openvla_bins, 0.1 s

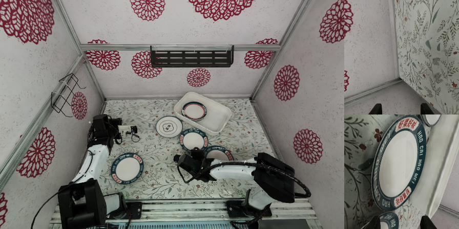R 130 207 871, 8 -27 96, 3 -96 -28, 38. L -281 46 856, 6 -33 94, -4 94 33, 37. Camera 881, 0 -64 -77

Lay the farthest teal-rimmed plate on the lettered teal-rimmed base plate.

126 133 137 128 128 128 103 128 128 128 128 128 128 104
